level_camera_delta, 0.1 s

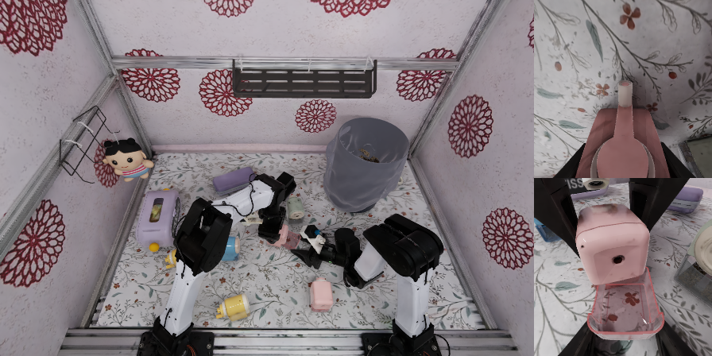R 106 862 431, -82 37 45, 49 1 87, 54. L 23 833 459, 9 100 -3, 26 1 97, 56. Camera 879, 0 76 65, 100 0 0

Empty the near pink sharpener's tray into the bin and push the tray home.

R499499499502500502496 L500510500500500500490
